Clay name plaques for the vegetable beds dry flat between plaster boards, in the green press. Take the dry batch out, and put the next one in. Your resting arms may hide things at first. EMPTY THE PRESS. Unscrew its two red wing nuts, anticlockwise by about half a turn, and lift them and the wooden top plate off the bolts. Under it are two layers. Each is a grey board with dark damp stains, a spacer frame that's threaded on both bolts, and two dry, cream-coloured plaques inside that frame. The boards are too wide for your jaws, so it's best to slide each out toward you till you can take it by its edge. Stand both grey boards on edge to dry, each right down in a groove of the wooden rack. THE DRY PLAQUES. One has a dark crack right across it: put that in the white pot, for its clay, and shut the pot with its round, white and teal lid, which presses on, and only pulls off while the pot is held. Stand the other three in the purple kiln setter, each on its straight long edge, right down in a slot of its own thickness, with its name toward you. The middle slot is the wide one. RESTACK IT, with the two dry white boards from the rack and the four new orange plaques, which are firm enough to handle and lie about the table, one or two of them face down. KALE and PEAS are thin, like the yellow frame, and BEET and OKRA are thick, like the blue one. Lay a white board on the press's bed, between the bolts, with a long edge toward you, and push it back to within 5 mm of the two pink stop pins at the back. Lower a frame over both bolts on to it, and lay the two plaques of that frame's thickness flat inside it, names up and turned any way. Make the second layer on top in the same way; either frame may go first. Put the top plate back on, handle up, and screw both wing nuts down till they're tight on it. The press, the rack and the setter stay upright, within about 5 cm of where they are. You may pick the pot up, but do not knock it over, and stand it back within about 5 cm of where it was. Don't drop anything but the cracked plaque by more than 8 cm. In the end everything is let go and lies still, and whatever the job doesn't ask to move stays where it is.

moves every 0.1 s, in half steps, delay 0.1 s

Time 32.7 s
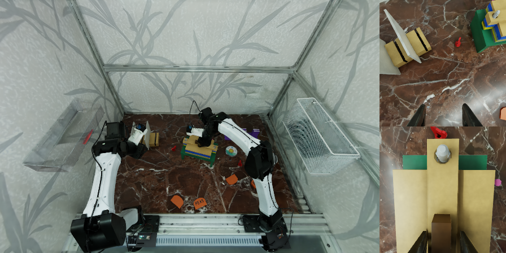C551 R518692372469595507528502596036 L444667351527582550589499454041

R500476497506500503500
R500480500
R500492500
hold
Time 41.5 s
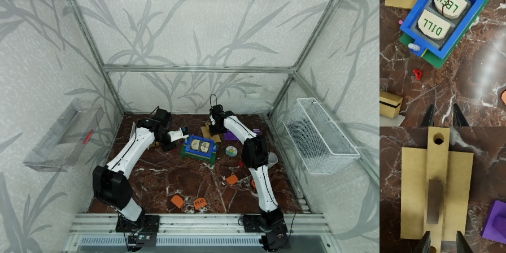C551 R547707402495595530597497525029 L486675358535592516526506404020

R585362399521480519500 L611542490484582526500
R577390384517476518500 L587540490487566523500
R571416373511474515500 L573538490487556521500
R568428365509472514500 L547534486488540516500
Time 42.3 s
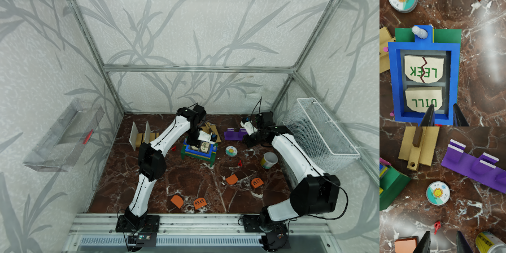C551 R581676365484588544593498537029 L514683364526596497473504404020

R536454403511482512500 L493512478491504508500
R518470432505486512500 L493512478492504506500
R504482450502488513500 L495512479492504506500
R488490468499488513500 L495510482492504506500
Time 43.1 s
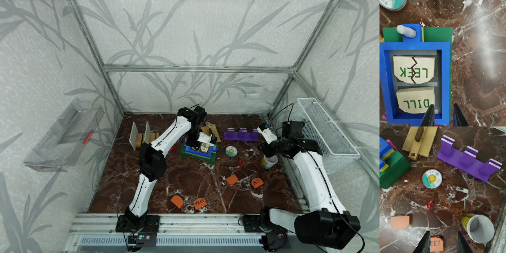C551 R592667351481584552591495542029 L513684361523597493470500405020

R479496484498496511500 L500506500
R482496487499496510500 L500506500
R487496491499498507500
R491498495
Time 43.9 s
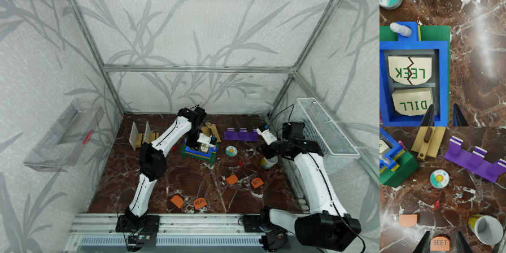C551 R589667349475583550590500544029 L513685360522597492470499405020

L503496503
L503496503
L503496503
L503496503
L503496503
L501496501
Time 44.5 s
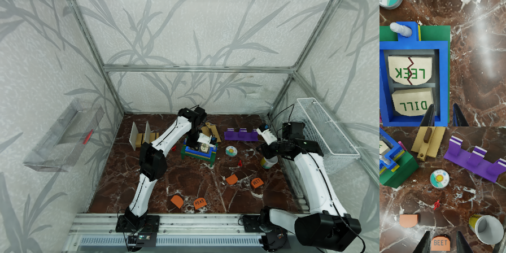C551 R589667349475583550590500544029 L513685361522597492470499405020

hold
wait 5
L501518499
L503534497
L501540493
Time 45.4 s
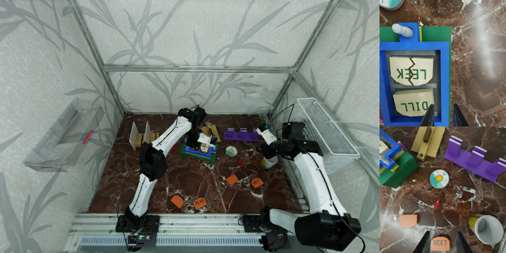C551 R589667349476583550590500544029 L514686361522597492470499405020

L503530497
L504512501505500497500
L504504501507500495500
L503500500507500495500
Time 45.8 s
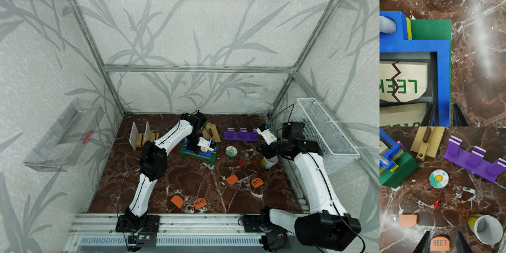C551 R589667349476583550590500544029 L514695360521597489470496405020

L501500499505500497500
L501496499505500497500
L500494497505500497500
L498496496
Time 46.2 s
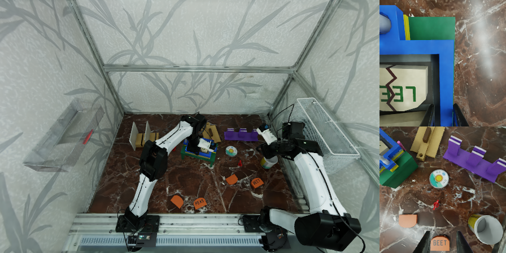C551 R589667349476583550590500544029 L514698361521597490470497405020

L500496494
L500496494
L498496493
L498496493
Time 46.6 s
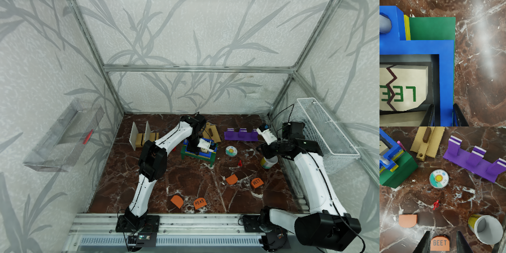C551 R589667349476583550590500544029 L514698361522597491470498405020

L498496493
L498496493
L498496493
L498496496
L498496496
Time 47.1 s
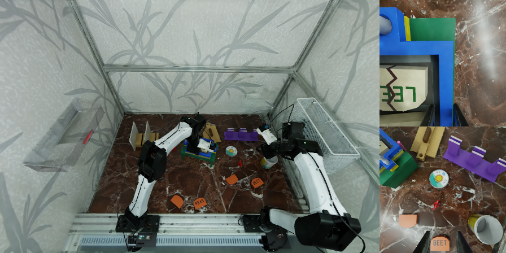C551 R589667349476583550590500544029 L514698361523597492469499405020

L497496497
L496496499
L496496499
L496496499
L496496499
L497496500
L497496500
L499496501
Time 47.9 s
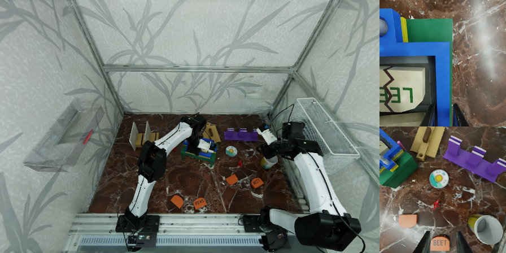C551 R589667349476583550590500544029 L514698360522597491469498405020

L500496503
L500498503
L500498503
L500498503
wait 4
L500498503501500499480
L500498503501500499480
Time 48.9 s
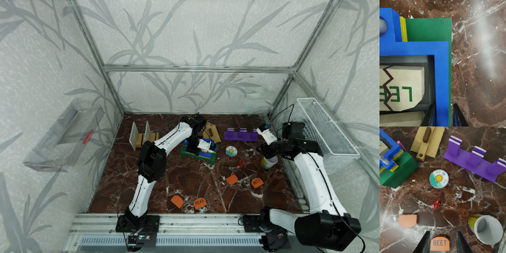C551 R589667349476583550590500544029 L514697360522597492469499405016

L501498499500500500488
L501500499500500500488
L500500500500500500488
L500498500
hold
L500492500
L500484500
L500466500
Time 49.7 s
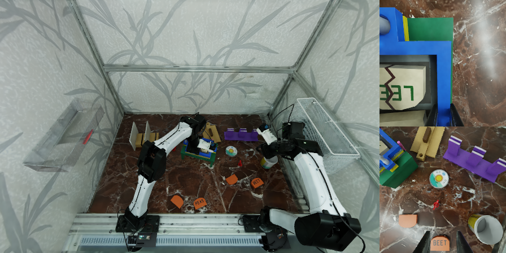C551 R589667349476583550590500544029 L514697360522597492470499405012

L500450500
L500428500
L500418497
L498450496
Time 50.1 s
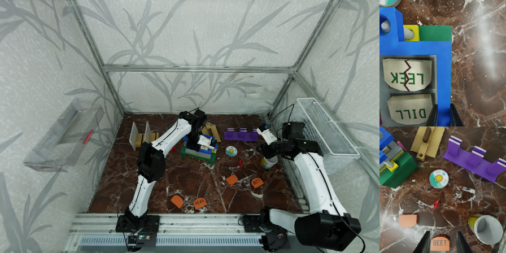C551 R589667349476583550590500544029 L514686361524597495470502405012

L494498489489500506490
L492540485484500512490
L495546490485500511490
L501542499489500506490
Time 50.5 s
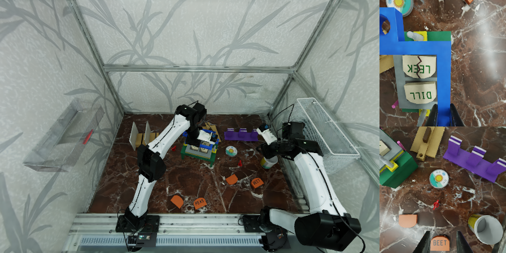C551 R589667349476583550590500544029 L513677360525597496470504405012

L504540501492502506490
L503534503493502505490
L504522504
L504506501
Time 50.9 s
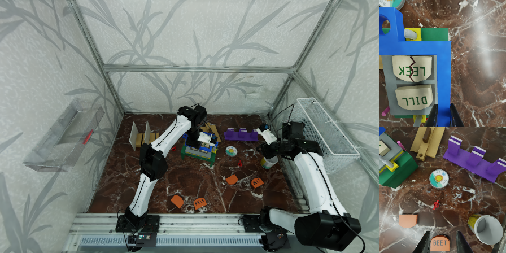C551 R589667349476583550590500544029 L513682360522597491470498405012

L503496503
L501496501
L501496501
L503496500
L501494499
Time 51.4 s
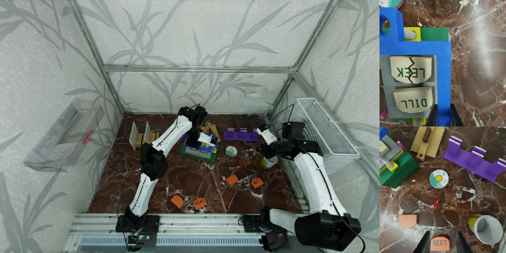C551 R589667349476583550590500544029 L513683360522597491470498405012

L501494499
L501494499
L500496500
L500496500
L500496500
L500496500
L500496500
L500496500
L500496500
L500496500
L500496500
L500486500503496497490
L499476499504492496490
L494470500504480496490
L490464499505468497490
L468468488503448500490
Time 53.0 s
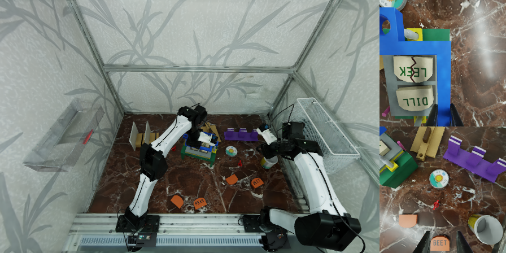C551 R589667349476583550590500544029 L514681360523597493472500404012

L448474477500430503490
L411480455497412506490
L391480445500400506490
L380494449506392503490
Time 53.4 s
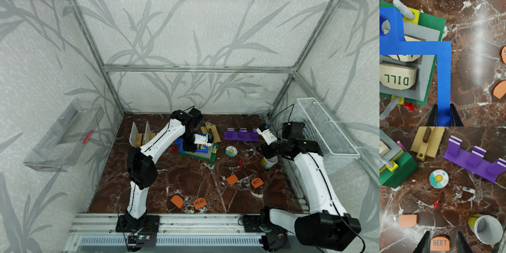C551 R589667349476583550590500544029 L505678351522598496501496400012

L379508461511386499490
L396538487515384495490
L408560509515384492490
L421588528515386492490
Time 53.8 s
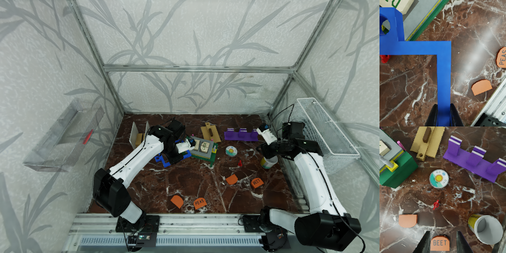C551 R589667349476583550590500544029 L485681339519598508550498413012

L426606538514388491490
L434612538514398494490
L441606539514408494490
L455588535514424496490
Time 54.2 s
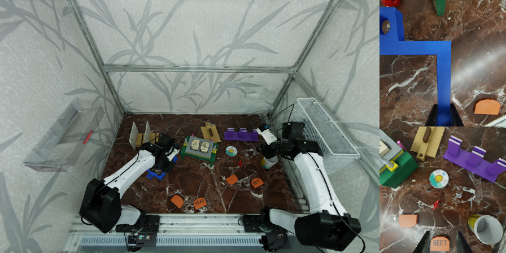C551 R589667349476583550590500544029 L472699337514598516585496448012

L462576530513438501490
L475556531513454501490
L480546528511466502490
L484542526510476504490
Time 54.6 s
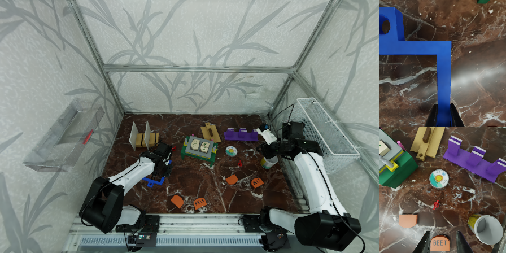C551 R589667349476583550590500544029 L468711338511597520596495471012

L487540523507482504490
L485542516505486507490
L485542514502490507490
L481540507500490508490
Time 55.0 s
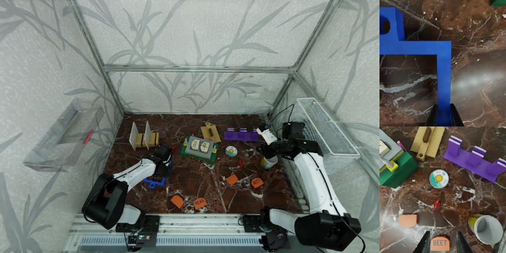C551 R589667349476583550590500544029 L468716339511597522597495476012

L480536504499492510490
L480526504500492508490
L481518507500492508490
L482514508500492508490
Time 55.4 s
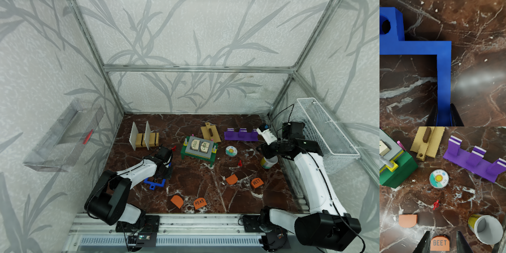C551 R589667349476583550590500544029 L468720338510597521597495476012

L483512507500492508490
L482512505500492508490
L483512507500492508490
L485510505502492507490
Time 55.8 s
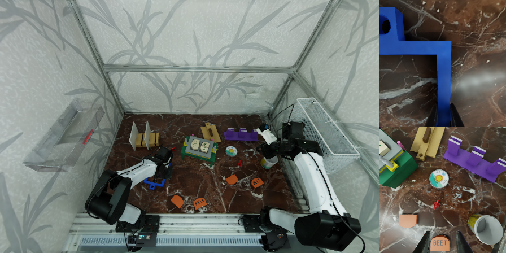C551 R589667349476583550590500544029 L467720339509597521597496477012

L489508503500494506490
L493504502
L497502500
hold
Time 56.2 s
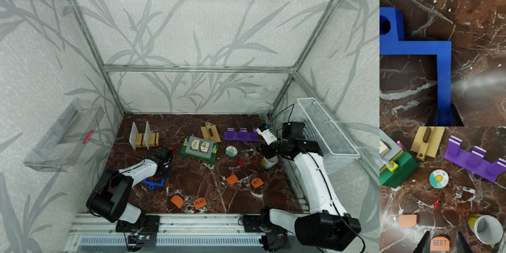C551 R589667349476583550590500544029 L466722339506597522598499480012

hold
hold
R503500494485522505520 L495498490496502502514
R505502486468544512520 L492498482492502503513
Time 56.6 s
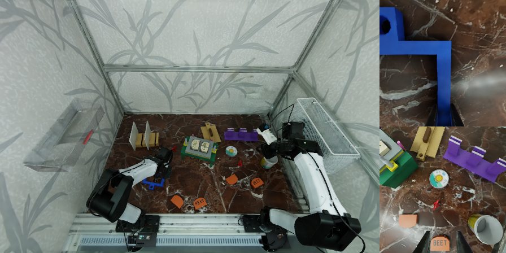C551 R589667349476583550590500543033 L465722339505597522598499480013

R483498501461556513511 L492482476489502503511
R460496515461558513500 L491464474488504505500
R417500533467550510500 L499432483493512499500
R390506541471544509500 L505406494500522494500
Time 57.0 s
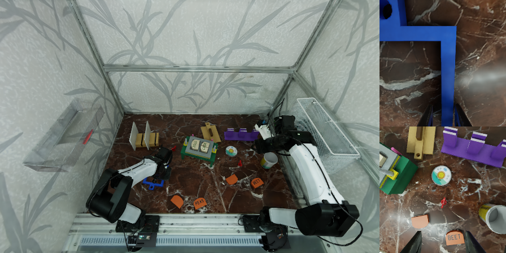C551 R584666352480589540597511524048 L464720336503598517598501480024

R371508545478536504500 L492380506509530487500
R368506548485532502500 L478366510515536481500
R371506545487528499500 L456354519522538479500
R372504544491526498500 L448348526529540480500
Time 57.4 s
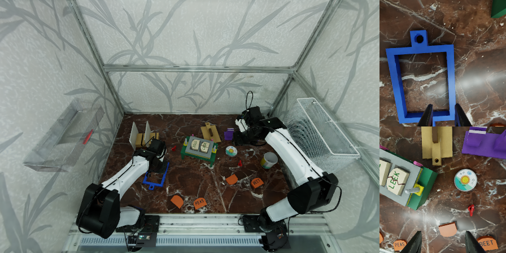C551 R560668359480593531598516513048 L460702341510596526596497474024

R376510542491528495500 L448354526533540484500
R379518539490528491500 L450362523535538488500
R393532533489534488500 L464386516531536490500
R405544528488540486500 L474402514528532493500
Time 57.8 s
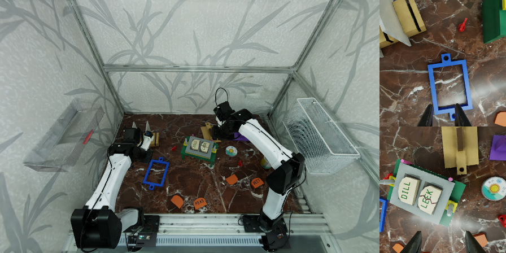C551 R536670368483594529599516505048 L447680349518589542594498466024

R438556515488546484500 L491428508521528495500
R461560511489550482500 L497444506518522495500
R496560496489550479500 L509462502512518495500
R515554489490548478500 L514474499508514494500
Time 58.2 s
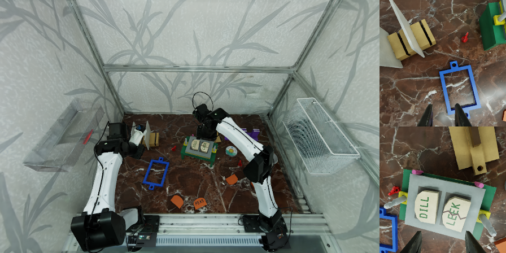C551 R521679372492596525598512487048 L441670351521585549592501460024

R527540484493538481500 L518478500505514494500
R529526486496530483500 L518478500505512494500
R525516490499518486500 L517478502507510495500
R519512490498512487500 L514482502507510495500
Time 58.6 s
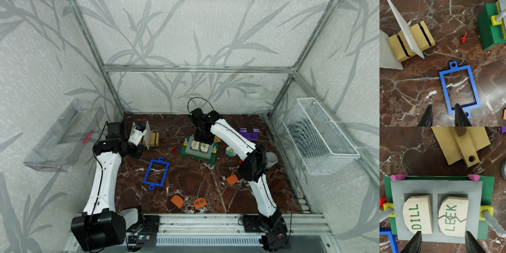C551 R522685371501597522595506470048 L442669351522584549591500458024

R515508492499506489500 L513486501504508496500
R512506492499504489500 L510488501504506496500
R512506492499502489500 L506492500
R512506492498502490500
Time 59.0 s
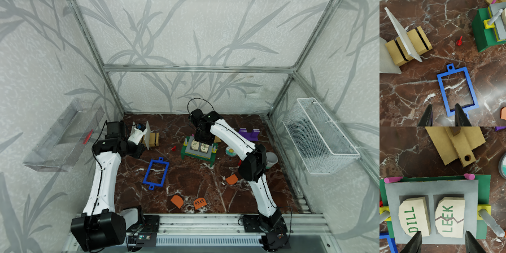C551 R523685370503597522594505467048 L443668351526583550589499454024

R511506494500500492500
R508506497500500494500
R504506498
hold
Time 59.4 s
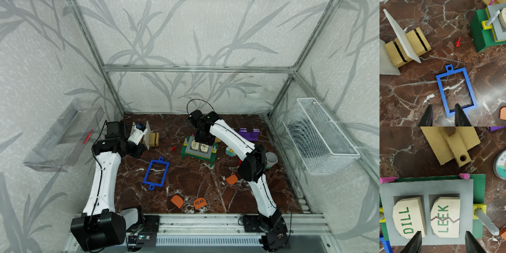C551 R524686370507597522594501466048 L444667351527582550589499454024

hold
hold
hold
R503518500
R504530501499500499500
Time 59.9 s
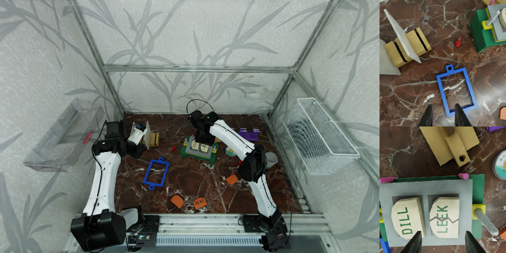C551 R524686370507597522594500466048 L443667351527582550589499454024

R503532503
R496516510504500504500
R494508513507500507500
R495502514507500507500
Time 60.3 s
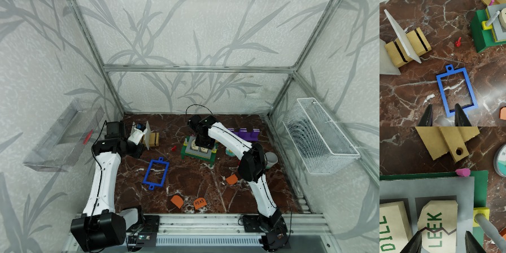C551 R526693368511598518594496467048 L443667351527582550589499454024

R495508512507500507500
R495514512506500505500
R495520512504500504500
R495522512
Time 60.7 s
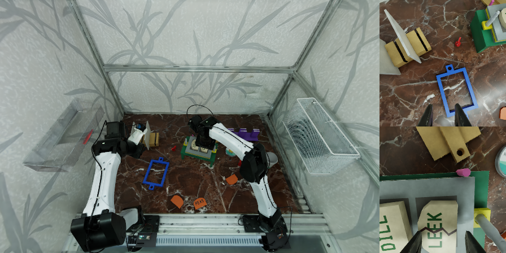C551 R526694368509598520594498467048 L443667351527582550589499454024

R495522512
R496522510
R498522511
R496522510
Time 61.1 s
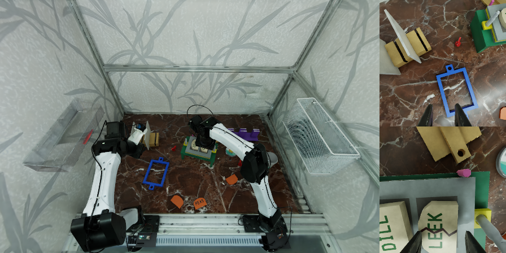C551 R526694368509597521594499467048 L443667351527582550589499454024

R496522510
R496522510
R496522510
R496522510
R502520504497500500460
R507518498494500497460
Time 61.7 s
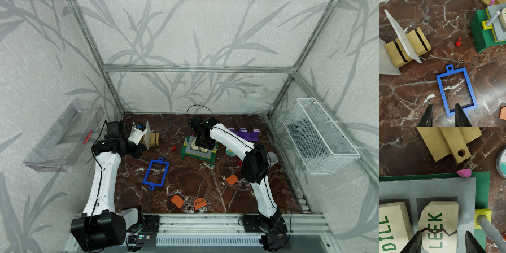C551 R525694369508597522594500466039 L443667351527582550589499454024

R516498488490502493469
R526478477485502489491
R519452488494508492500
R505426507505512497500
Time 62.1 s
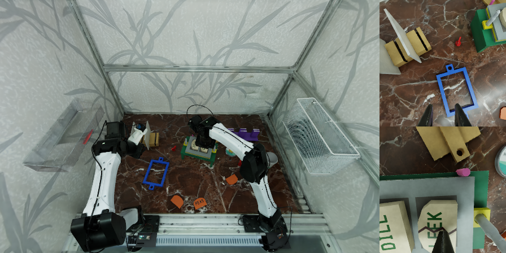C551 R526693368510598519594497466000 L443667351527582550589499454024

R485414511521518500500
R471414506530520503500
R474434490531522498500
R481444488531524495500
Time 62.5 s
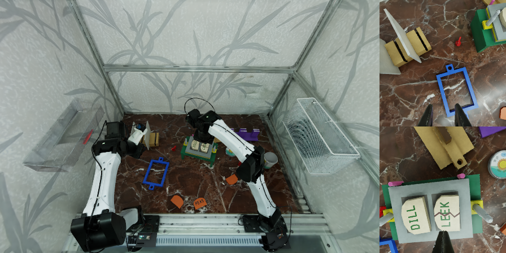C551 R522680369510595529592503460000 L443667351527582550589499454024

R519456490531530490500
R548456495533536484500
R596460492533542476500
R625446489537544471500
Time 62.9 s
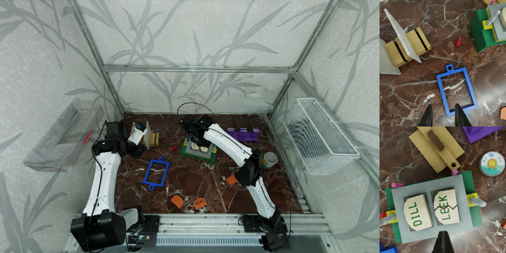C551 R523678366522590537586499450000 L443667351527582550589499454024

R654444485538542467500
R668446487536542465500
R674460498535542464500
R673470508535542467500
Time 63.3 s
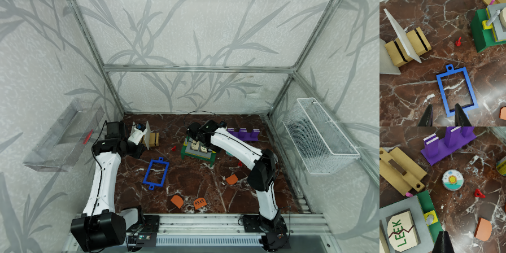C551 R544676361547579540575489434000 L443667351527582550589499454024

R666478509537538468500
R660478507542534471500
R659474508548532473500
R661474510552530474500
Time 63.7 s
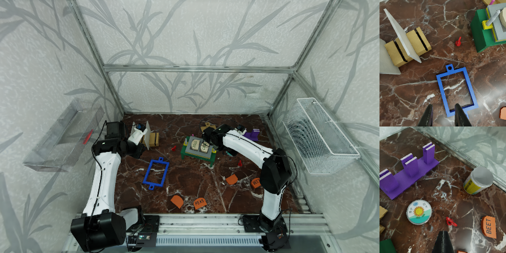C551 R571678359568563536558483420000 L443667351527582550589499454024

R662478514555532474500
R661482515557532473500
R652490510551530473500
R643496502547528472500
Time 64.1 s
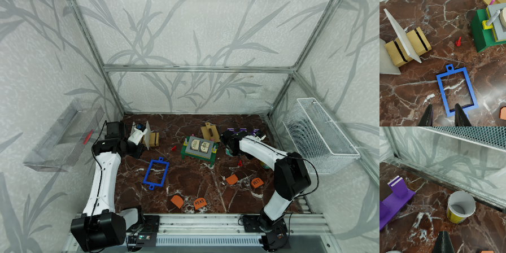C551 R597681358582546533541492409000 L443667351527582550589499454024

R616504494533524476500
R591510488523520478500
R555510496513512485500
R532508497508506488500
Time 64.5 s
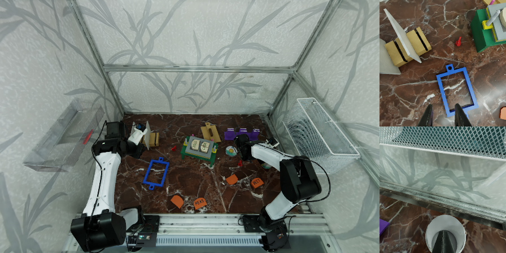C551 R616687354591534525528497404000 L443667351527582550589499454024

R514496505507502493500
R512490505505502494500
R510488504504502496500
R510488501504502496500
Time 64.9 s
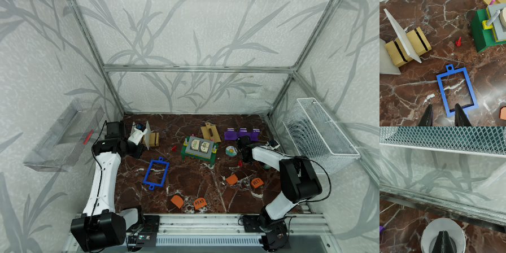C551 R617689354592531526527498404000 L443667351527582550589499454024

R511488499503504494500
R511488499503504494500
R510488498
R506492500
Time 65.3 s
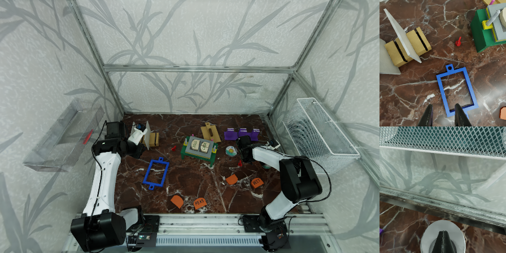C551 R618688354592530525527498404000 L443667351527582550589499454024

R501494501
R500496503
hold
hold
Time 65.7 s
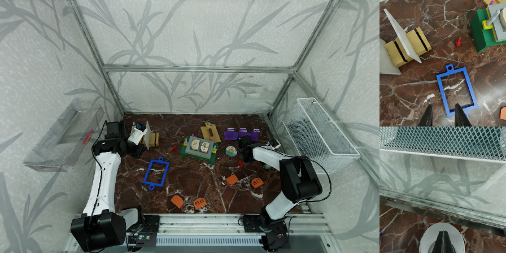C551 R619688354593528524526498403000 L443667351527582550589499454024

R494494489482494511540
R487490475464488522540
R455472478459478536540
R424458489461472546516
R379460509463466550509
